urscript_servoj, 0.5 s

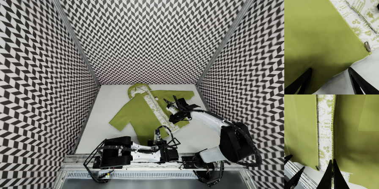R joints 16 89 56 -43 -19 -9, 276 -160 61, 8 37 -93, 48 -83 -28, 2. L joints -86 110 65 -41 -40 -86, 127 -31 30, 63 -2 -77, 0 -100 2, 85. Camera -41 65 797, 63 1 -78, 0 -100 -1
servoj([0.2822, 1.5620, 0.9733, -0.7549, -0.3364, -0.1586]) # right
rq_move(248) # right
servoj([-1.5030, 1.9206, 1.1393, -0.7182, -0.6950, -1.4933]) # left
rq_move(24) # left

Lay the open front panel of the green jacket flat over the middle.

servoj([0.4824, 1.5055, 0.9502, -0.7430, -0.0288, 0.0348]) # right
rq_move(217) # right
servoj([-1.5040, 1.9246, 1.1338, -0.7298, -0.6606, -1.5173]) # left
rq_move(25) # left
